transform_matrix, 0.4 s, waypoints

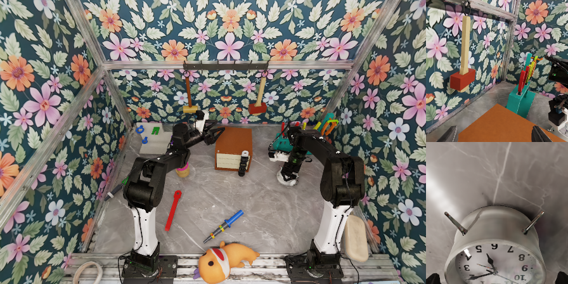R 382 -291 59, -4 0 -100, 87 -50 -3, 92. L 500 47 252, 50 -86 8, -86 -49 13, 60. Camera -119 66 889, 64 1 -77, 0 -100 -1
right matrix: 0.500 0.865 -0.040 0.382 0.866 -0.500 -0.001 -0.291 -0.021 -0.034 -0.999 0.059; gripper: 0.092
left matrix: 0.077 -0.863 0.499 0.500 0.137 -0.487 -0.863 0.047 0.988 0.135 0.081 0.252; gripper: 0.060

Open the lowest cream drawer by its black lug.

right matrix: 0.493 0.870 -0.002 0.382 0.870 -0.493 -0.002 -0.292 -0.003 -0.001 -1.000 0.086; gripper: 0.093
left matrix: 0.126 -0.749 0.651 0.433 0.196 -0.624 -0.756 0.047 0.973 0.223 0.068 0.249; gripper: 0.055
